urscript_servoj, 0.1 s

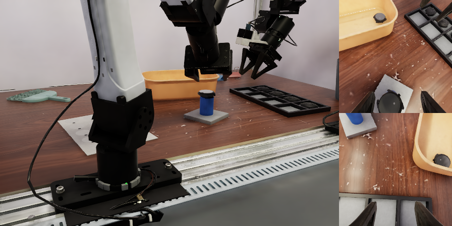R joints -1 101 68 -55 -37 -92, 321 -206 82, 5 61 -79, 100 -1 5, 52. L joints -59 81 44 -7 -12 -17, 222 -6 107, 53 -50 -68, -62 -78 9, 63. Camera -429 419 266, 86 -41 -32, -43 -90 0
servoj([-0.0204, 1.7611, 1.1882, -0.9537, -0.6430, -1.5983]) # right
rq_move(114) # right
servoj([-1.0269, 1.4088, 0.7636, -0.1150, -0.2025, -0.3006]) # left
rq_move(83) # left

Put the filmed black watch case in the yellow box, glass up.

servoj([-0.0496, 1.8106, 1.2931, -1.0760, -0.4747, -1.6142]) # right
rq_move(130) # right
servoj([-1.0573, 1.4399, 0.8351, -0.2621, -0.2938, -0.4384]) # left
rq_move(79) # left
